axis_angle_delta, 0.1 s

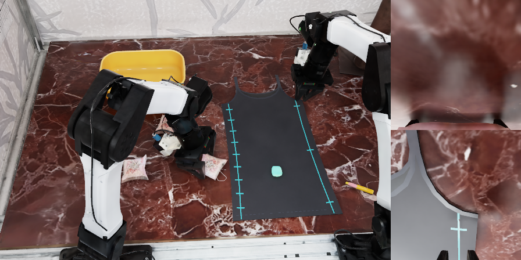R 430 -208 45, -4 13 -99, 0 -99 -13, 19. L 240 74 15, -15 -34 -93, 92 -40 -1, 64. Camera -315 130 883, 61 -3 -79, -5 -100 0

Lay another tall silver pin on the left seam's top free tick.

right position: -1.4 1.9 1.8; rotation: 0.32 -0.85 0.43 8.1; gripper: 1.9
left position: 0.0 0.0 0.0; gripper: 4.2
